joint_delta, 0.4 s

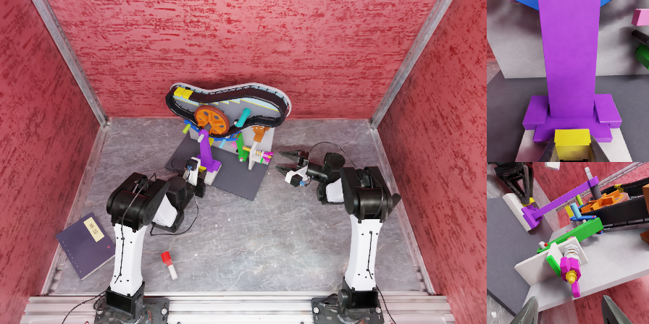R joints 2 132 59 73 -66 -62, 465 -140 108, 38 92 -1, 42 -16 89, 55. L joints -17 127 41 72 4 1, 462 144 38, 90 -37 -24, -38 -92 0, 26. Camera -132 21 962, 57 -3 -82, -1 -100 3

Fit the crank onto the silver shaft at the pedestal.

R494469481485497510509 L506475473503505501515
